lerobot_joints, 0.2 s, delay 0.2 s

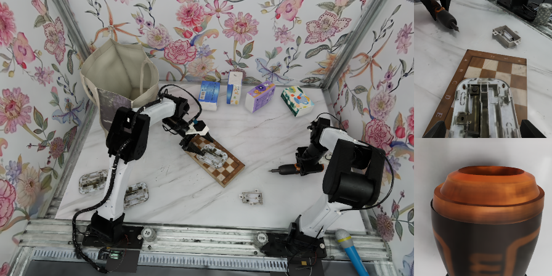R joints -15 100 59 -48 0 67, 281 -376 16, 1 0 -100, -99 -14 -1, 39. L joints -22 136 104 -71 64 105, 329 9 79, -43 -80 -43, -88 47 0, 68. Camera -150 -14 859, 55 2 -83, 4 -100 0
{"right_j1.pos": -14.8, "right_j2.pos": 100.1, "right_j3.pos": 58.6, "right_j4.pos": -48.0, "right_j5.pos": 0.0, "right_j6.pos": 67.3, "right_grip.pos": 41, "left_j1.pos": -21.8, "left_j2.pos": 135.8, "left_j3.pos": 104.2, "left_j4.pos": -71.5, "left_j5.pos": 64.5, "left_j6.pos": 104.9, "left_grip.pos": 72}

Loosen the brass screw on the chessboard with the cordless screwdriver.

{"right_j1.pos": -14.7, "right_j2.pos": 96.3, "right_j3.pos": 63.9, "right_j4.pos": -57.2, "right_j5.pos": 0.0, "right_j6.pos": 67.4, "right_grip.pos": 0, "left_j1.pos": -21.8, "left_j2.pos": 135.8, "left_j3.pos": 104.2, "left_j4.pos": -71.5, "left_j5.pos": 64.5, "left_j6.pos": 104.9, "left_grip.pos": 73}
